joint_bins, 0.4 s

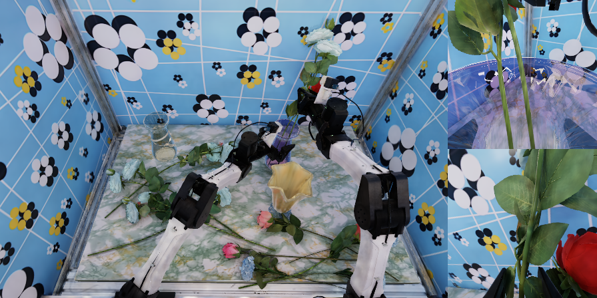R joints 7 119 96 27 -8 19, 633 -217 321, 97 24 6, 25 -91 -33, 34. L joints -34 153 122 32 25 0, 554 -163 159, 50 -86 0, -86 -50 1, 92. Camera -114 67 888, 64 0 -77, 1 -100 0

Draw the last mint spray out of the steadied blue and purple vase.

128 129 129 128 128 128 94 128 128 129 127 128 128 255
